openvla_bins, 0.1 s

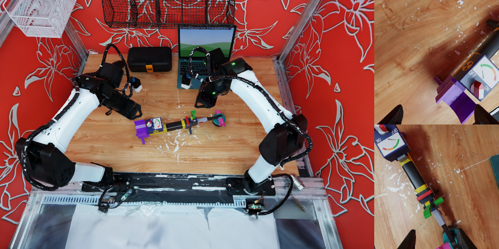R 47 -95 794, -45 30 84, 29 -84 45, 45. L -226 -57 815, 27 24 93, 83 44 -35, 80. Camera 869, 1 -46 -89

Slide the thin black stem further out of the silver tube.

137 128 134 127 134 137 118 133 130 128 128 131 139 213
